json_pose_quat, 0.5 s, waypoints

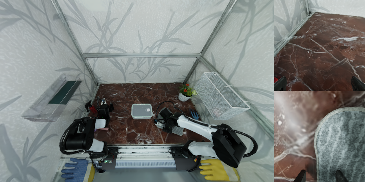R 169 -191 20, 2 1 -100, 93 -36 1, 43. L 369 366 79, 84 35 -42, 36 -93 -6, 95. Camera -51 59 801, 64 0 -77, 0 -100 0
{"right": {"position": [0.169, -0.191, 0.020], "rotation": [0.001, -0.825, -0.565, -0.012], "gripper": 0.043}, "left": {"position": [0.369, 0.366, 0.079], "rotation": [0.121, -0.832, -0.139, -0.524], "gripper": 0.095}}

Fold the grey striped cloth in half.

{"right": {"position": [0.169, -0.191, 0.017], "rotation": [0.001, -0.825, -0.565, -0.014], "gripper": 0.037}}
